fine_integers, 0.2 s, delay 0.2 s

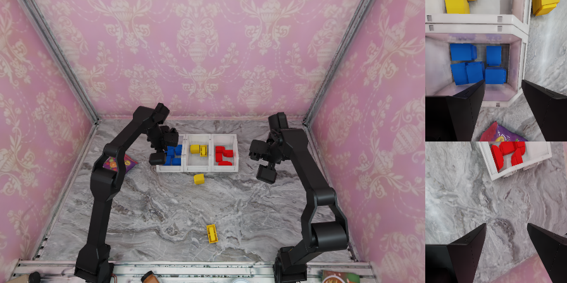R 348 -265 181, 32 8 -94, 90 -34 28, 59. L 442 143 92, 0 -13 -99, -100 -3 0, 52. Camera -121 -64 880, 63 0 -78, 1 -100 0
34825,-26473,18134,24233,17308,4741,5950,44168,14348,9164,21793,-21250,1476,5215

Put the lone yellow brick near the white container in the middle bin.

34831,-26470,18139,24239,17300,4727,5946,39456,5848,9961,23143,-20451,2192,5253
